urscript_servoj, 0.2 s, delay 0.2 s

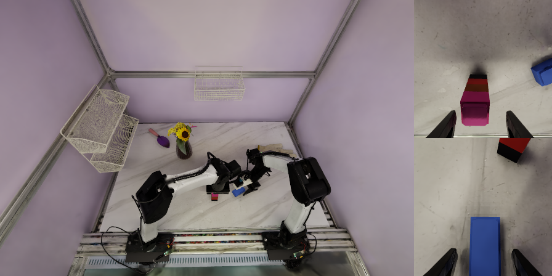R joints 15 105 59 -51 -33 -106, 236 -136 29, -27 49 -83, 87 49 1, 60. L joints -60 107 85 -65 -6 -58, 202 0 95, 13 0 -99, -1 -100 0, 53. Camera -127 59 890, 64 -2 -77, -2 -100 1
servoj([0.2683, 1.8404, 1.0366, -0.8980, -0.5847, -1.8458]) # right
rq_move(92) # right
servoj([-1.0397, 1.8725, 1.4878, -1.1279, -0.1039, -1.0190]) # left
rq_move(110) # left

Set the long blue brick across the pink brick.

servoj([0.2782, 1.8724, 1.0369, -0.8768, -0.5962, -1.8361]) # right
rq_move(134) # right
servoj([-0.8256, 1.5212, 1.0255, -0.7564, 0.2188, -0.5970]) # left
rq_move(107) # left
